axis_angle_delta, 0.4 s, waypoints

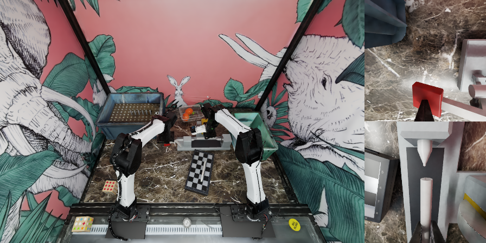R 401 -111 94, -2 10 -99, 100 2 -1, 11. L 371 141 85, 16 3 -99, 2 -100 -3, 0. Camera -120 43 879, 64 0 -77, 0 -100 0

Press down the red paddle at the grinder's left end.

right position: 0.0 0.2 0.5; rotation: 0.97 -0.24 0.03 1.0; gripper: 0.0
left position: 0.1 -0.5 -2.6; rotation: -0.67 0.67 -0.33 1.5
